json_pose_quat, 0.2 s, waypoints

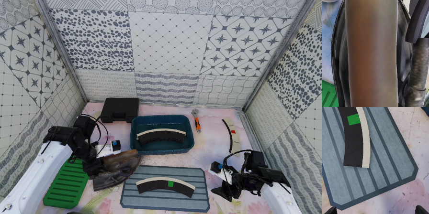R 186 -228 120, 22 57 -79, 93 -37 -1, 79. L 216 256 183, 9 -23 -97, -92 -40 1, 33. Camera -55 14 820, 69 1 -72, 4 -100 2
{"right": {"position": [0.186, -0.228, 0.120], "rotation": [0.185, -0.785, -0.529, -0.263], "gripper": 0.079}, "left": {"position": [0.216, 0.256, 0.183], "rotation": [0.072, 0.831, -0.542, 0.103], "gripper": 0.033}}

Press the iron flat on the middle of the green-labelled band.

{"right": {"rotation": [0.185, -0.784, -0.531, -0.262]}, "left": {"position": [0.194, 0.189, 0.176], "rotation": [0.093, 0.764, -0.637, 0.039], "gripper": 0.000}}
